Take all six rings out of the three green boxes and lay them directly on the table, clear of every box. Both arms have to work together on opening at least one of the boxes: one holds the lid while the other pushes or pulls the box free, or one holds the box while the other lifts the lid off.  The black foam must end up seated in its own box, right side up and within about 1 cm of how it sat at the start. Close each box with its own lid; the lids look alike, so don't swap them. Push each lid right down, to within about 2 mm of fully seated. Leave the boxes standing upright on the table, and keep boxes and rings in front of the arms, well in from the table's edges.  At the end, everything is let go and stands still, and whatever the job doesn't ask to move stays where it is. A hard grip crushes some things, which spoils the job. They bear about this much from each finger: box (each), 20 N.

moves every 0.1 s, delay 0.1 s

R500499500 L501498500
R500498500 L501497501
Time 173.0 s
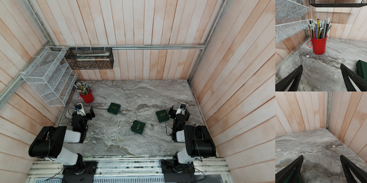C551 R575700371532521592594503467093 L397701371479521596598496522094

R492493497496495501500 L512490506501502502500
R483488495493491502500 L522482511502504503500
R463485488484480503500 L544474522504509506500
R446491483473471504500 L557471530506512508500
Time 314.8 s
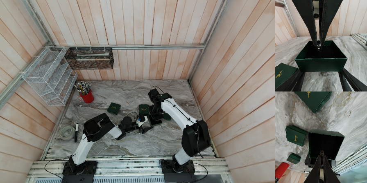C551 R525696348487599505538509408008 L523711348595511528527508404079

R502481497
R503489496497500498500
R504496497497500498500
R506502510497500498500
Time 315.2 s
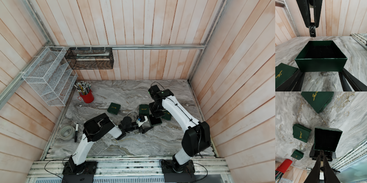C551 R524689349487599506538511408008 L523711348595511528527508404079

R508505523
R509508540500500499500
R508512548502499500500
R508521552505499500500
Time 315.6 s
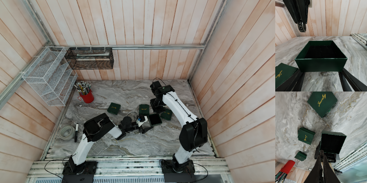C551 R527689357488599507537511408008 L523711348595511528527508404079

R507526556508498502500
R506534557510498502500
R506537561512498503500
R504539562514498504500
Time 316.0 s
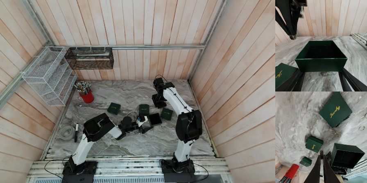C551 R531696371487598512536516408008 L523711348595511528527508404079

R503540562515498504500
R501542551514498504500
R500545540514498504500
R497545526513499504500
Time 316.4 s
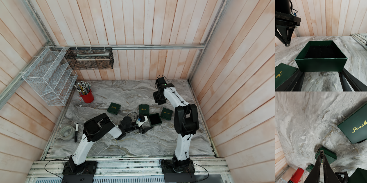C551 R534706387485596525535529411008 L523711348595511528527508404079

R496543519514499504500
R495539516514499504500
R495533515514500505500
R495524515512500504500
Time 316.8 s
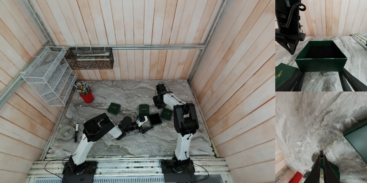C551 R534719389483593533535536414008 L523711348595511528527508404079

R495518514510500504500
R496514512507500503500
R497514507505500502500
R498515503
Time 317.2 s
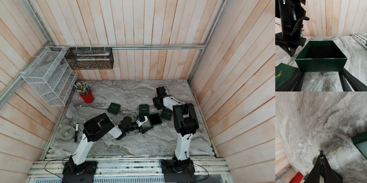C551 R534722392482589541534545417008 L523711348595511528527508404079

R498516500
R498514500
R498513500
R499514499499500501509
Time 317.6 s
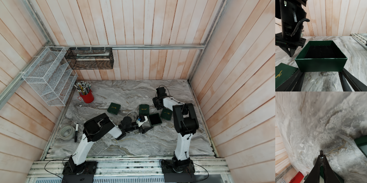C551 R533722392481588543534547418008 L523711348595511528527508404079

R498514499
R499512499499500501518
R499508499499500501518
R499504499499500501522
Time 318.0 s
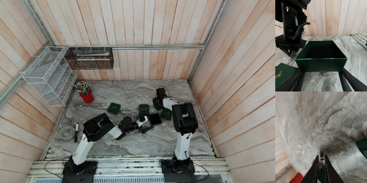C551 R533725392481589542534546418020 L523711348595511528527508404079

R499501500500500501513
R499501500500500501507
hold
hold
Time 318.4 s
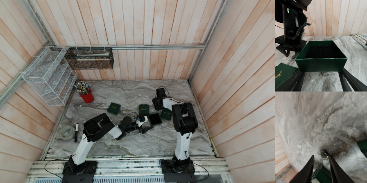C551 R533725392480588542533547418038 L523711348595511528527508404079

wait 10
R501498499
R501495498
R503484494499499500500
R505472490498498499500
R513461481493489496512
R519449477490480494512
R528450473486468489524
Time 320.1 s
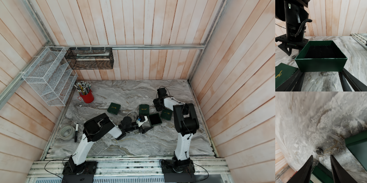C551 R536723388480591535537540416047 L523711348595511528527508404079

R534459463482458485518
R536476450478451480526
R537491443475448477518
R530507448478454479517
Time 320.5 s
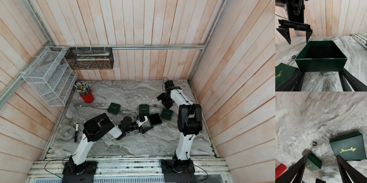C551 R547711383484597517568523430080 L523711348595511528527508404079

R527516458482461481508
R519518473489474487500
R513521483493483491500
R508517489496491494500
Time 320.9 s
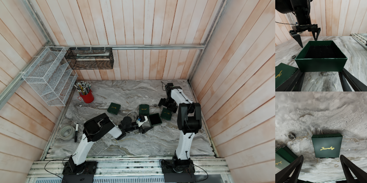C551 R553717372496600498589503455092 L523711348595511528527508404079

R506510495499494496500
R504502500501496497500
R503497502502497498500
R503496501
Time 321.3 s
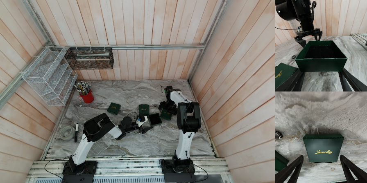C551 R554721370499600495592499460092 L523711348595511528527508404079

R502495500
R502495499
R502494500
R502494499
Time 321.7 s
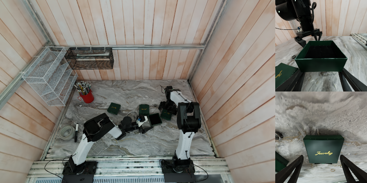C551 R554722370499600496592499460092 L523711348595511528527508404079

R501494500
R501494499
R500495500
R500495501
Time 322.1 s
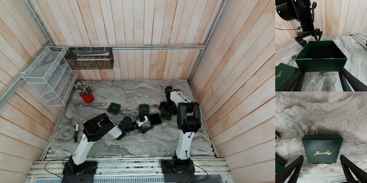C551 R555722370501600495592498461092 L523711348595511528527508404079

R500495502
R500495502
R499495503
R499495503
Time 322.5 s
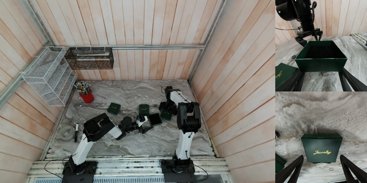C551 R555721370501600495592497462092 L523711348595511528527508404079

R499497502
hold
hold
hold
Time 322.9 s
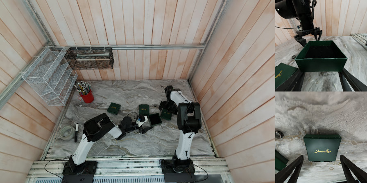C551 R555720370501600496592498461092 L523711348595511528527508404079

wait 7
R501502501
R501503501
R501507502
R501511502
R501512502
R501515501
R501518498
R501521497
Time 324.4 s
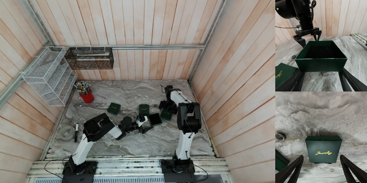C551 R555720372500600499592499461092 L523711348595511528527508404079

R501521496497500500500
R501520497497500500500
R501521496496500500500
R501519496496500500500
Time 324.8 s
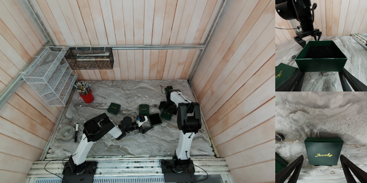C551 R555722372500600500592500461092 L523711348595511528527508404079

R501519495496500500500
R501517494496500500500
R501517494496500500500
R501517494495500500500
R501517493495500500500
R501517493495500500500
R501517493495500500500
R501516493495500500500
R501516493495500500500
R501516493495500500500
R501516493496500500500
R501516493495500500500
R501516493495500500500
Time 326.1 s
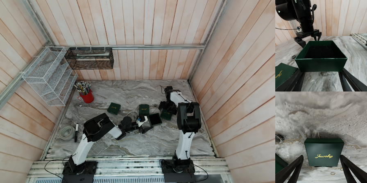C551 R555723372500600500592500461092 L523711348595511528527508404079

R501511495496500500500
R500496502
R500496502
R500496502
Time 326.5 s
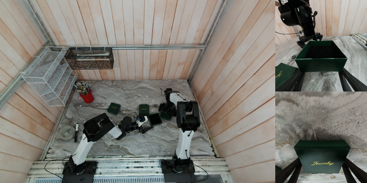C551 R555728370500600495592498461092 L523711348595511528527508404079

R500496502
R500496502
R500496502
R500496502
R500496502
R500496502
R500497502
R501497502501500499495
R501497502501500499495
R501497502501500499494
R501497502501500500494
R501497502501500500494
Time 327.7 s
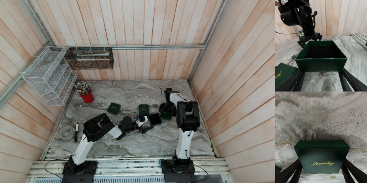C551 R555728370500600495592498461085 L523711348595511528527508404079

R500497502
R500497502
R500497502
R500496502501500500507
R499494503
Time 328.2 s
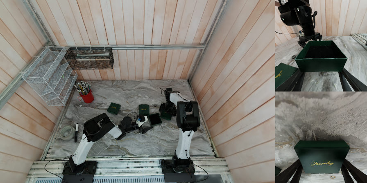C551 R555727370501600495592497461084 L523711348595511528527508404079

R499485503
R499476502
R499460500
R499446497
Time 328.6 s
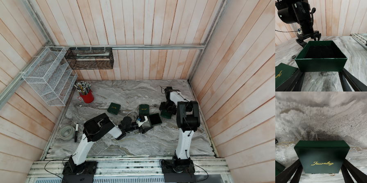C551 R555724372501600496592498461084 L523711348595511528527508404079

R498430494500501501500
R497423491499502501500
R488434479495511501500
R479448467491520502500
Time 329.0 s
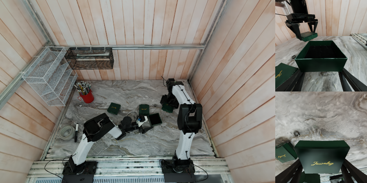C551 R555703376501600501592500460084 L523711348595511528527508404079

R463472451486533505500
R453486444484543507500
R447494444485551509500
R446498445486555511500
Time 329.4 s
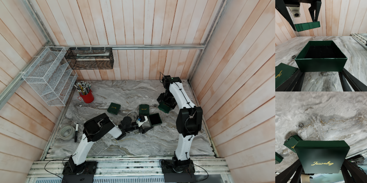C551 R545693365498600493577497437084 L523711348595511528527508404079

R453499454489551510500
R459498464492545510500
R472498480495532508500
R481500490497522506500
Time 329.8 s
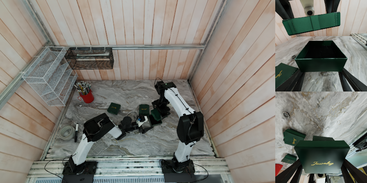C551 R532692351487598486544493410084 L523711348595511528527508404079

R489504496498513504500
R492507496498507503500
R494506495498504503500
R494504495498502503500
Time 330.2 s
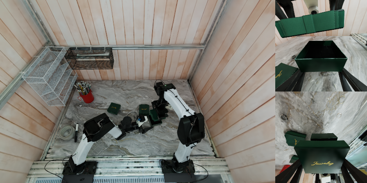C551 R530693351484598488531493405084 L523711348595511528527508404079

R495503494499501503500
R495503494499501503500
R495502494498501502500
R495501495499501502500
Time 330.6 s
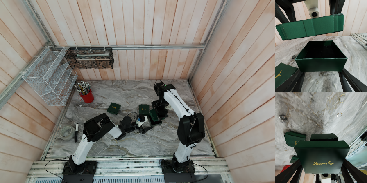C551 R530694351483598488531493405084 L523711348595511528527508404079

R495500495
R496500495
R497500496
R499500498
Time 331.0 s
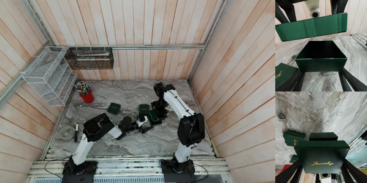C551 R529694350482598487530493405084 L523711348595511528527508404079

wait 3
R501501500
R501501501499500501500
R502505502
R502509504
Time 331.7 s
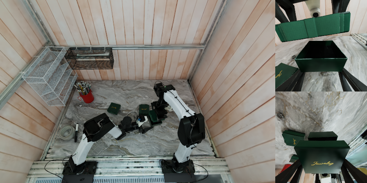C551 R529694349481597487530493405084 L523711348595511528527508404079

R501514503
R501517504
R501516504
R501513504
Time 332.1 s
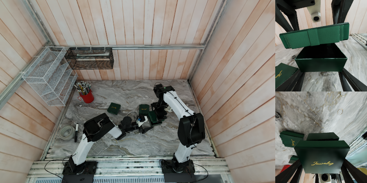C551 R528697349481597486530493405084 L523711348595511528527508404079

R501509504
R501507503
R502505503
R502505502
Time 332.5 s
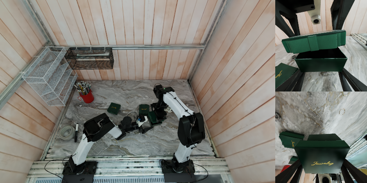C551 R528698350480597487530494405084 L523711348595511528527508404079

R501505500
R500505499
R498505495
R496505491
R495504490
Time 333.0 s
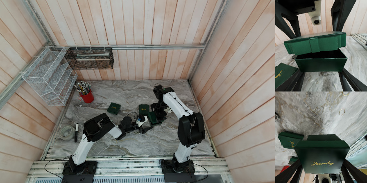C551 R528699349481597486530493405084 L523711348595511528527508404079

R493500490
R494498494502501501500
R497499495502501500500
R498502496505501497500
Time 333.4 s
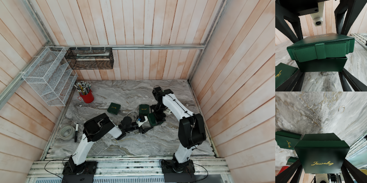C551 R527700347480597487530494405084 L523712348595511528527508404079

R497504496509502495500
R497506497512502493500
R497507497512502492500
R497507499508501494500
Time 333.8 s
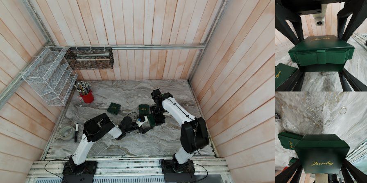C551 R527702347485599498527502404084 L523712347596511527527508404079

R498507500505501496500
R499508501
R499509502 L500498501
R499508502 L500497501
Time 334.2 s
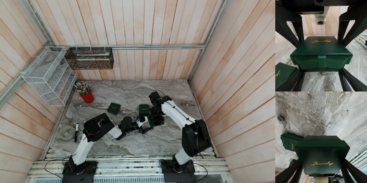C551 R527704347489599504527507404084 L523712347595512527526507404079

R499507501 L500496501
R499505501 L500496501
R499505500 L500497501
R499504500 L500497501
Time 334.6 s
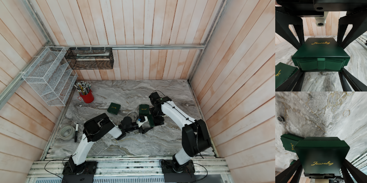C551 R527705347489599505526508404084 L523712348595512528527508404079

R499504500 L500498500
R499504500 L501498500
R499504500 L501498500
R499504499 L500498500
R499504499 L500498500
R499503499 L501498500
R499502499 L501498500
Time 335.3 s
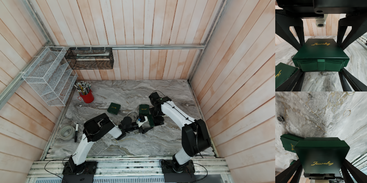C551 R527705347489599505526508404084 L523712348595512528527508404079

L501498500
L501498500
L501498500
L500498500500500500515
L500498500500500500515
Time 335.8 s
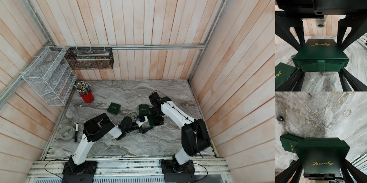C551 R526706347489599504527507404084 L523712348595511528527508404081

L500500500500500500510
R503496503 L500504500
R503495503 L500505500498500502500
R503495503 L500506500498500503500
